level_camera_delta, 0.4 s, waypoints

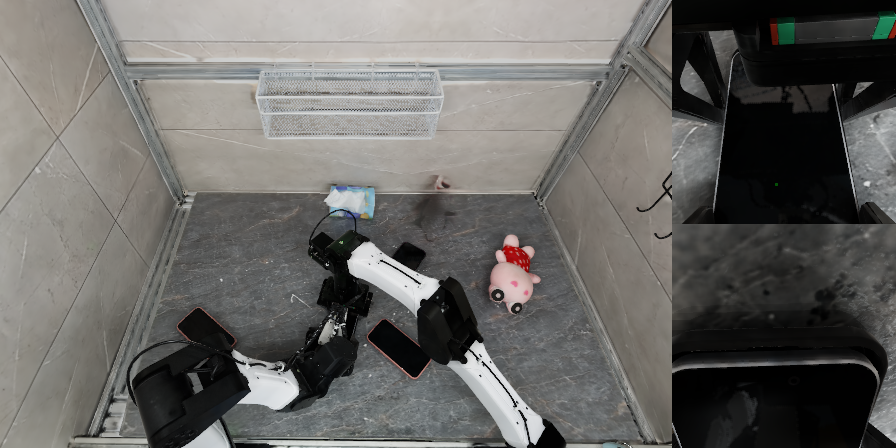R 20 885 440, -1 100 -9, 96 -2 -28, 74. L -1 870 369, 23 60 77, 95 2 -30, 71. Camera 899, 0 77 63, 100 0 0

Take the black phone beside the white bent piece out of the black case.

R500500500500500500483 L494487481502499499486
